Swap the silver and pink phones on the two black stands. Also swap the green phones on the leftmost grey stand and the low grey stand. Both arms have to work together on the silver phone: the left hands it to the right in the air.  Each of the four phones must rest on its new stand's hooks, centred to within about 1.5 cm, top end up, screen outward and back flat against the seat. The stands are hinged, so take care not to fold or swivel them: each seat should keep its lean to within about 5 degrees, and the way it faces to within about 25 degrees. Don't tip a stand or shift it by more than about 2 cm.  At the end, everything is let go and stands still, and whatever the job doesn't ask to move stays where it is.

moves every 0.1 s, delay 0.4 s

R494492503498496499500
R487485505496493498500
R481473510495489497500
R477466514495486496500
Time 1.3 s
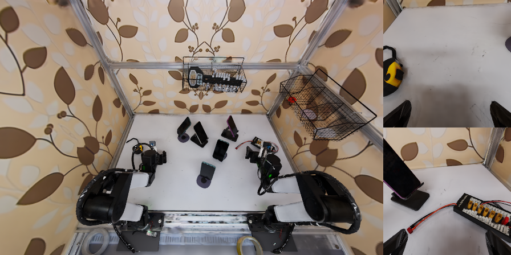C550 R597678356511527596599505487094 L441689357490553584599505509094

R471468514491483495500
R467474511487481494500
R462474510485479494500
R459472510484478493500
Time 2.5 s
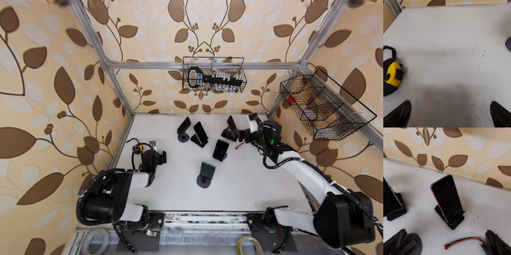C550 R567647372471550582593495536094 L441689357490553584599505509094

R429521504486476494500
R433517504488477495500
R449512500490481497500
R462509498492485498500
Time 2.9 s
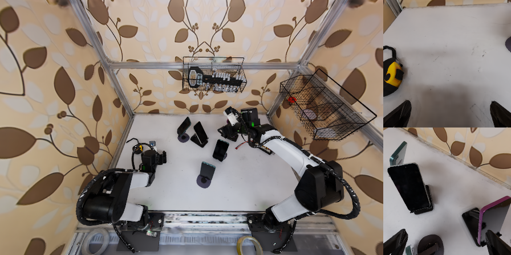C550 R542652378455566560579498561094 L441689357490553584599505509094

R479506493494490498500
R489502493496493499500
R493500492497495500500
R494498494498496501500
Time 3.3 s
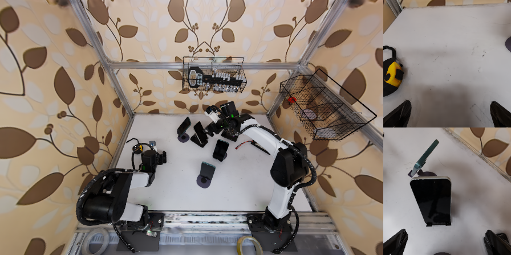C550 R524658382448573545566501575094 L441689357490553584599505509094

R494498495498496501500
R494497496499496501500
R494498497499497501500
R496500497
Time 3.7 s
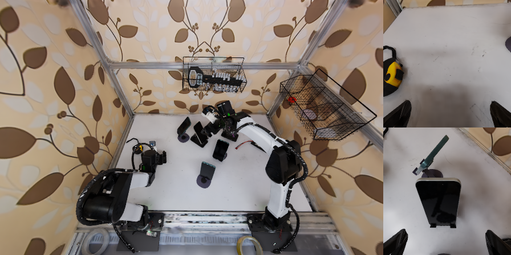C550 R523659381448575541564502577094 L441689357490553584599505509094

R497502498
R499502499
hold
hold
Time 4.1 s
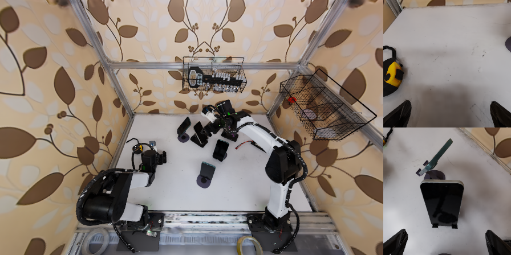C550 R521658380446574540562503578094 L441689357490553584599505509094

hold
hold
R490501506501501500500
R480503511502502499500
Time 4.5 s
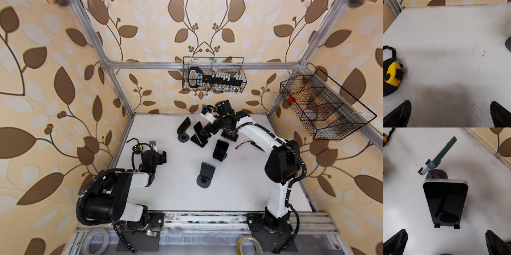C550 R521658380446575538561504579094 L441689357490553584599505509094

R475509515502502499500
R477516515502503499500
R488514512501504499500
R494512515502505499500
R495506516503505500500
R493504516504504500500
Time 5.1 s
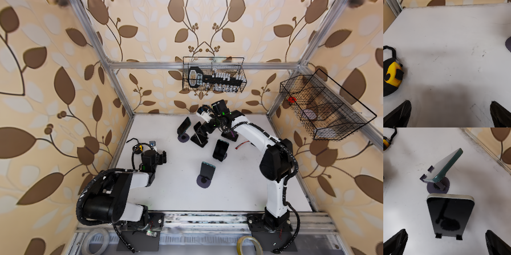C550 R513661382445575538559503580094 L441689357490553584599505509094

R494504513503504500500
R495505511503504500500
R496504510503504500500
R496504511503503500500
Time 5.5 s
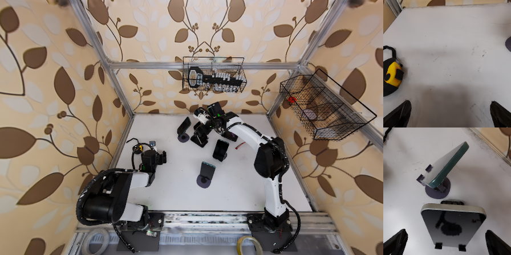C550 R510665385446575538560503580094 L441689357490553584599505509094

R495504511503503500500
R495505511503503500500
R496503510502503500500
R498500509503503500500
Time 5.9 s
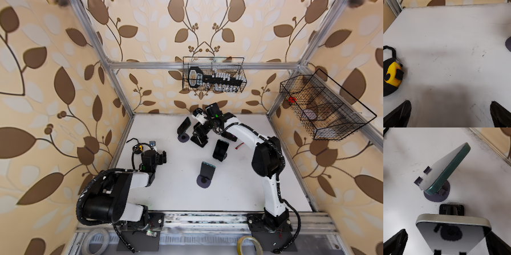C550 R509667386446575538561503579094 L441689357490553584599505509094

R500498508503504500500
R501498506502504500500
R501498506502503500500
R501498505502503500500
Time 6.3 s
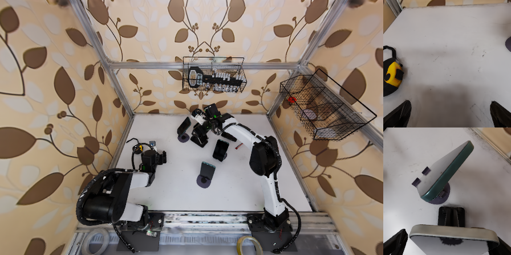C550 R508669387446575538560503580094 L441689357490553584599505509094

R501498505502503500500
R500499504
R500499502
hold
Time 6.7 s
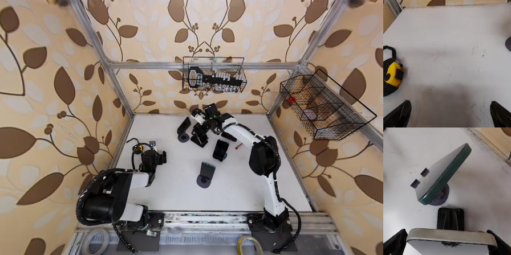C550 R508669388447575539561502579094 L441689357490553584599505509094

hold
hold
R500501499500499500462
R500501499500499500462
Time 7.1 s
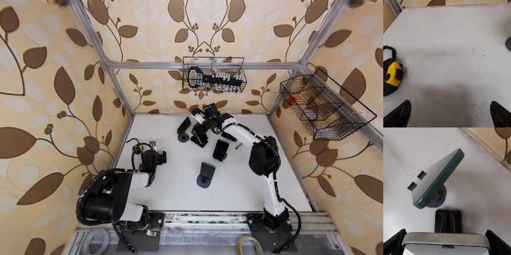C550 R508669389448574542563501577094 L441689357490553584599505509094

R500501499500499500479
R501501499500499500486
R500501499500500500486
R500501499500500500486
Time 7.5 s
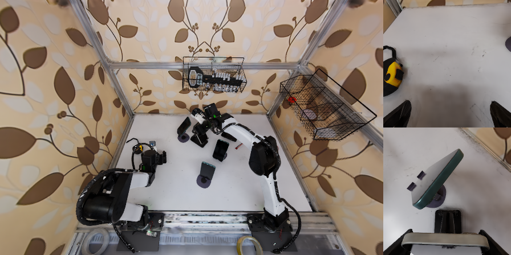C550 R508668389448574542563501577070 L441689357490553584599505509094

R499495500 L510494499502503498495
R497489502 L521487498505506496495
R496478503 L539475496509511491487
R495469504 L552464494513515487490
R496460503500500501490 L562456493515518484484
R498458500499500502490 L566453493516519483489
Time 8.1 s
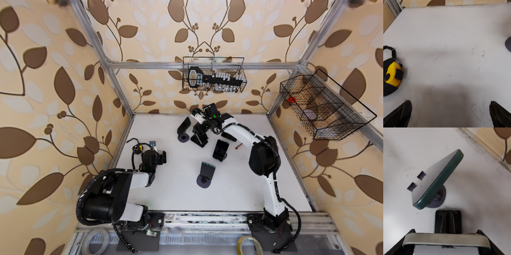C550 R508668389448574542563501577070 L443689357492553584600505507090

R500450495497502509490 L568451493517520481483
R501443489494504517490 L568448494519520480489
R501439485492505524490 L568444494520520480483
R501426482494506530490 L570440495521520479489
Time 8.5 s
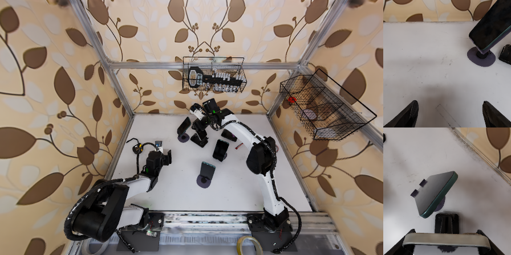C550 R506658392447573543563500578070 L461679355513542590599493489070

R503430485498506529490 L566440496520519479485
R501438489502505528490 L563436498521517479491
R496449495505502522490 L549440499519514481491
R495461499505500515490 L539446499517511484495
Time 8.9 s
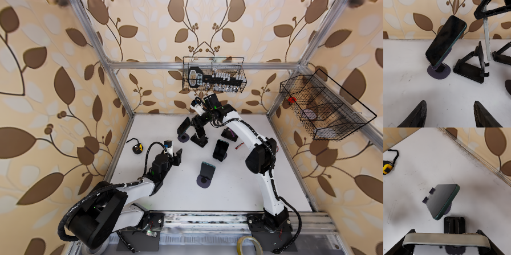C550 R505652388440570539566516573070 L482669351538527589592481466049

R496466502506500511490 L522459500513507488500
R498468501506499508490 L513468500509504491500
R500470500505499507490 L507475500507503493500
R500470499505499506490 L506478500506502494500
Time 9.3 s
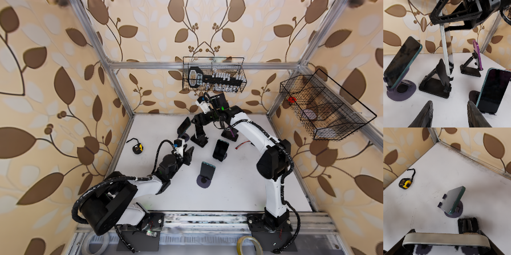C550 R505644386431559541566529569071 L500657351554508584582474449037

R501471499505499506490 L506479500506502494500
R501474499505500504490 L506480501506502495500
R501479499504500503490 L505483501505502496500
R500488500503500502490 L504489500503501497500
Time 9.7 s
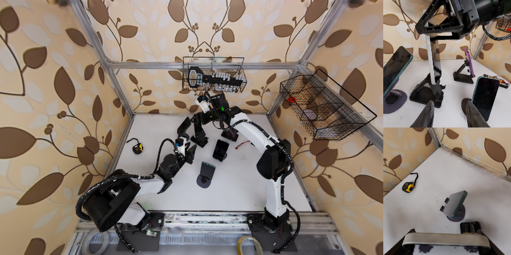C550 R504643386429557541565531569071 L501655351555505583581473448036

R500498501 L502496499
R500503502
R500505501 L500502501
R500505501 L499502501
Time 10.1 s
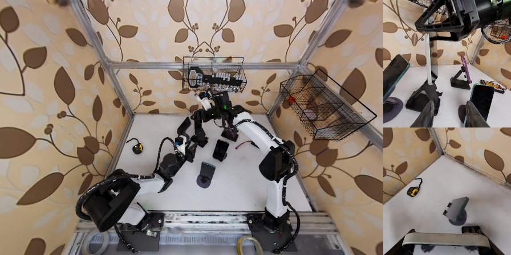C550 R505635385426552544564531571071 L502650351557498582579472445036

R500505501 L499502501
R500505501
R500505501
R500505501
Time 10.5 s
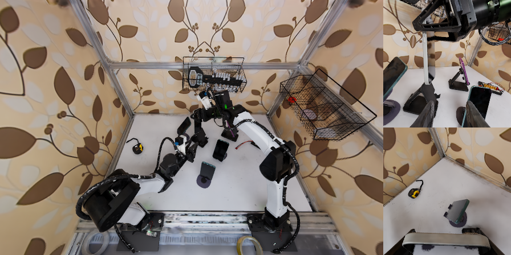C550 R505635386426551544563530571071 L503650351557498582578472445036

R500505501
R500505501
R500505501 L493502508499501500500
R500504501 L486504516
R500504501 L481505525498502500500
R501504501 L481506528498504500500
R500504501 L495503524499506500500
R500504501 L508502520499506500500
R500504501 L518500516500506500500
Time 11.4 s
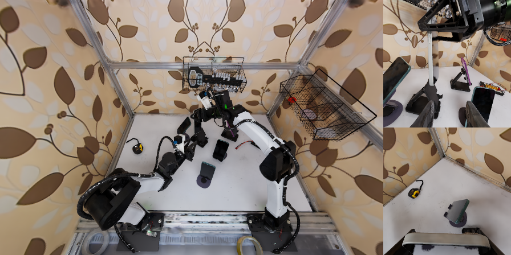C550 R505635386426551544563531571071 L499651356556499583579471446036

R500504501 L520500515500505500500
R500504501 L515502509499503500500
R500504501 L513504508
R500504501 L511504507
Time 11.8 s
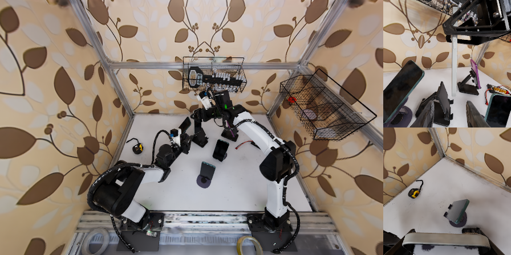C550 R505635386426551544563531571071 L498651366557499582578470445036

R500504501 L511504510
R500504501 L509505508
R500504501 L507507506
R500503500 L506508506497501502500
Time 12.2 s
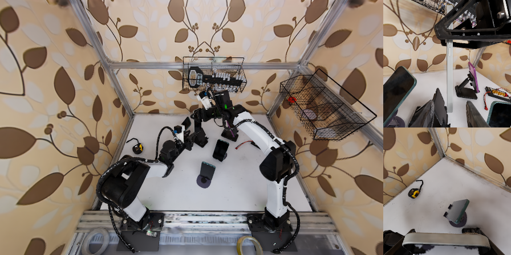C550 R505635386426551544563530571071 L502650369559497581577470443036

R500502500 L507508506497501502500
L507507507
L507507506
L505508503
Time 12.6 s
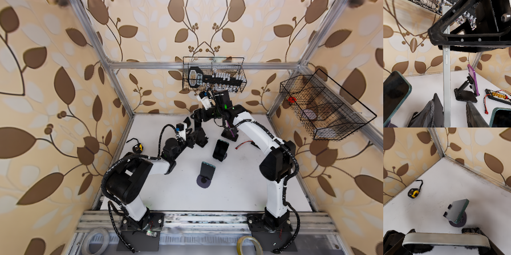C550 R505636386426552544564530571071 L504650372559497580576470443036

L504508501
L502508500
L502507500
L502507499
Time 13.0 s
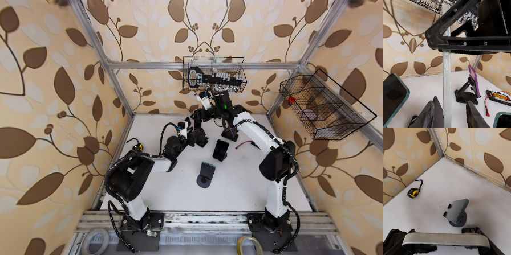C550 R505636386426552544564530571071 L505650373560497580576470442036

L502507499
L502506500
L501505500
L500503500
hold
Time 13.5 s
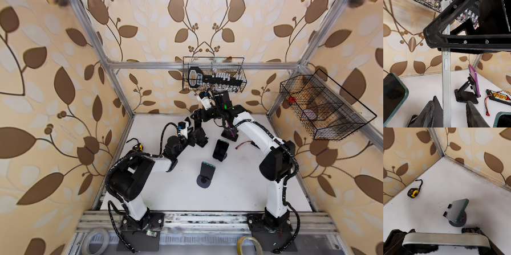C550 R505636386426552544564531571071 L506651373560498580576470443036

hold
hold
L498500502501499499490
L495500503501499499490
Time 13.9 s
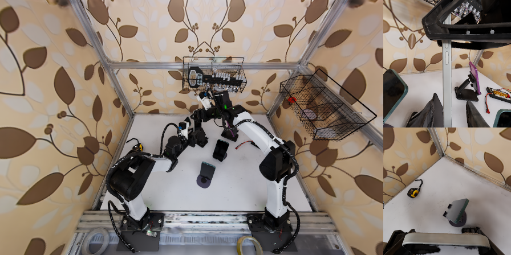C550 R505636386426552544564531571071 L506652373560500580576470443036

L495500503501499499468
L495497502501499499473
L497495501502500499490
L498494500502500499493
L498494500502500499493
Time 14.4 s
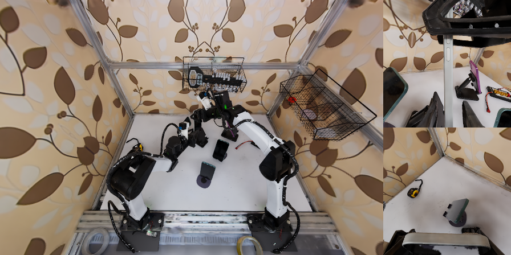C550 R505636386426552544564531571071 L506653374560501580577470443010

L498495500502500499493
R500500500500500500518 L498495500
R500500500500500500518 L498495500
R500500500500500500514 L498495500
L498495500
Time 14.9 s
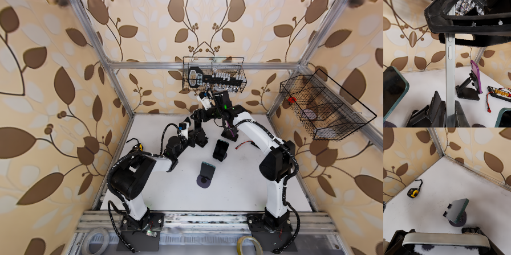C550 R505636386427552544564531571071 L506654374559502580577470444008

L498495500
L499495500
R509496494 L499495500
R517490490 L500495499
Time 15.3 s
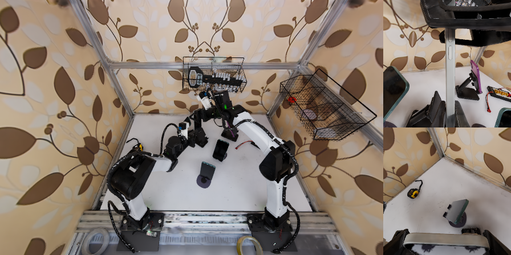C550 R504636386426551544564531571087 L506654374560502580577469444008

R528483484 L500495499
R535470479 L500495499
R552472483504498499505 L499495500
R565482491505497497505 L499496500
R573499498505495495500 L499497501
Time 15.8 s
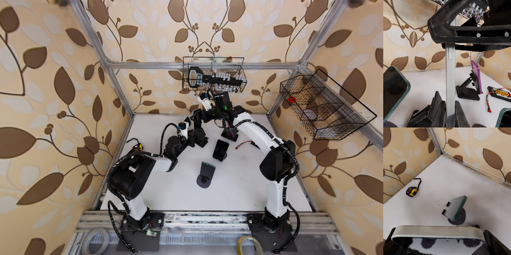C550 R508638385427554543564532569087 L506653374561502579576469443008

R572513498503493493500
R566523497503489492500
R562524496505487491500
R558527498507485490500
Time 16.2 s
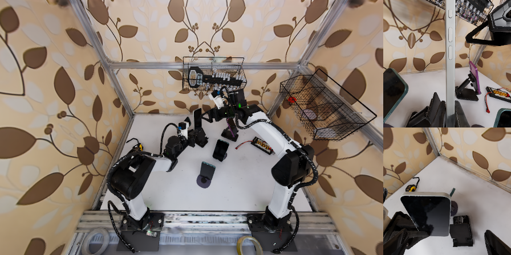C550 R527632386429552547567528569091 L506652374560500580576470443008

R556536501506484489500
R549543503504484489500
R545543505503485490500
R533529501503486493500
